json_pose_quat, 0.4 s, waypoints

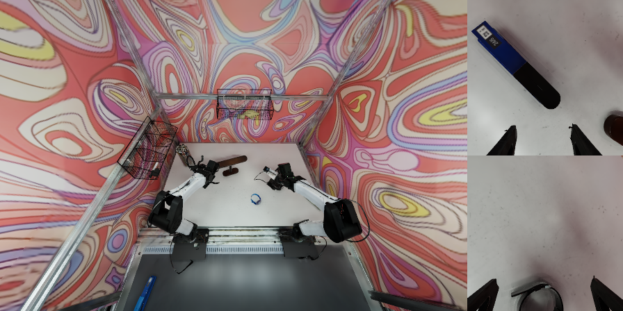R 333 -206 92, 55 20 -81, 72 -60 35, 93. L 316 252 91, 40 27 -88, 79 -59 18, 51. Camera -108 64 896, 62 0 -78, 0 -100 0
{"right": {"position": [0.333, -0.206, 0.092], "rotation": [0.045, 0.840, 0.447, 0.305], "gripper": 0.093}, "left": {"position": [0.316, 0.252, 0.091], "rotation": [0.027, -0.858, -0.450, -0.247], "gripper": 0.051}}

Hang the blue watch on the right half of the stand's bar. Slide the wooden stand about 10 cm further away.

{"right": {"position": [0.296, -0.175, 0.087], "rotation": [0.011, 0.771, 0.607, 0.193]}, "left": {"position": [0.325, 0.214, 0.096], "rotation": [-0.036, -0.893, -0.284, -0.347], "gripper": 0.052}}
